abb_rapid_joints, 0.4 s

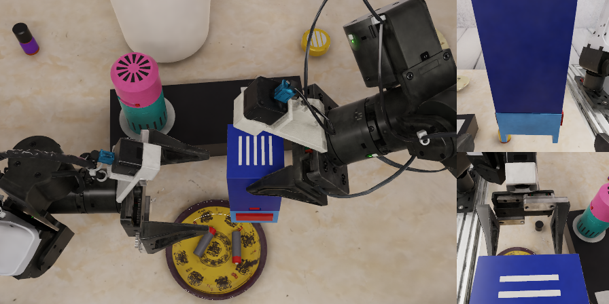R joints 31 77 70 -51 -42 -44, 216 -47 258, 1 78 -62, 100 -3 -2, 64. L joints -28 96 20 75 61 -1, 210 24 174, 1 -100 0, -100 -1 2, 92. Camera 3 -2 745, 41 -2 -91, -1 -100 2
T_ROB_R: MoveAbsJ [30.9,77.0,70.4,-50.8,-41.8,-43.9], vmax, fine, tool0;
T_ROB_R: g_MoveTo 63.8;
T_ROB_L: MoveAbsJ [-28.4,95.6,20.2,75.0,61.2,-1.2], vmax, fine, tool0;
T_ROB_L: g_MoveTo 92.3;

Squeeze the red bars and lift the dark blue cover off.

T_ROB_R: MoveAbsJ [31.0,75.8,71.2,-50.7,-44.5,-43.8], vmax, fine, tool0;
T_ROB_R: g_MoveTo 22.4;
T_ROB_L: g_MoveTo 93.0;
